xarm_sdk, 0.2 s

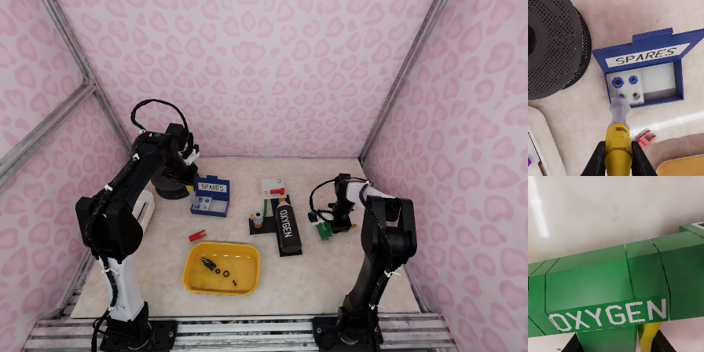R 348 -343 18, 1 -2 -100, 100 2 1, 45. L 437 216 183, 25 -6 -97, -30 -95 -1, 22. Camera -105 -28 828, 66 -4 -75, -2 -100 3
right.set_servo_cartesian([348.4, -343.4, 18.4, 179.6, 1.4, 91.0])
right.set_gripper_position(413)
left.set_servo_cartesian([437.1, 215.6, 183.4, -179.2, -14.7, -17.8])
left.set_gripper_position(202)

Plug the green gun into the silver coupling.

right.set_servo_cartesian([345.3, -344.3, 18.4, 180.3, 1.7, 91.2])
right.set_gripper_position(0)
left.set_servo_cartesian([432.7, 216.1, 216.7, -178.7, -18.2, -17.9])
left.set_gripper_position(0)
